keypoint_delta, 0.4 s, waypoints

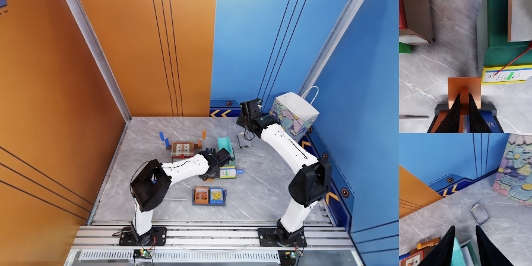R 238 616 604, 13 64 76, 91 23 -35, 35. L 45 801 398, 0 95 32, 100 0 -2, 12. Camera 879, 0 76 64, 100 0 0

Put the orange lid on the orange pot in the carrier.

R500500500496499502504501498 L489419400488499503511499503
